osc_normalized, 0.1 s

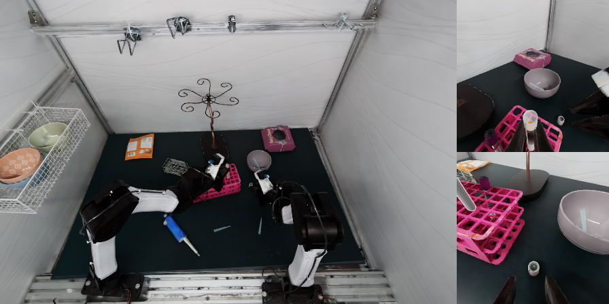R 393 -190 45, 70 58 -42, 63 -78 -3, 33. L 408 -63 143, 74 -64 -21, -66 -75 1, 11. Camera -112 -110 876, 64 5 -77, 6 -100 -1

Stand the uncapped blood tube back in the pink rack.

[-0.012, -0.001, 0.075, -0.005, -0.018, -0.004, 0.27, 0.007, -0.005, 0.001, -0.014, -0.014, 0.000, 1.00]
